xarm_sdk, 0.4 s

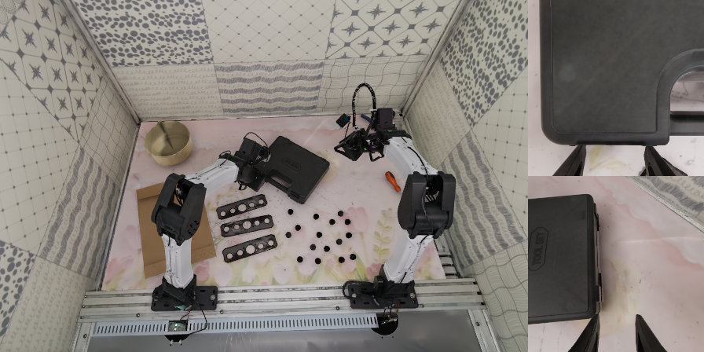R 476 -218 134, 45 53 -72, 74 -67 -2, 32. L 399 85 40, 32 -24 -92, -60 -80 0, 51. Camera -139 38 977, 51 2 -86, -1 -100 -2
right.set_servo_cartesian([475.9, -218.1, 133.9, -178.6, -44.0, 47.1])
right.set_gripper_position(292)
left.set_servo_cartesian([399.2, 84.9, 39.7, 179.8, -23.7, -36.4])
left.set_gripper_position(465)

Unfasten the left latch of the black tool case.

right.set_servo_cartesian([475.7, -218.1, 133.8, -178.6, -44.0, 47.1])
right.set_gripper_position(293)
left.set_servo_cartesian([411.8, 79.2, 46.5, 179.5, -24.8, -36.3])
left.set_gripper_position(458)
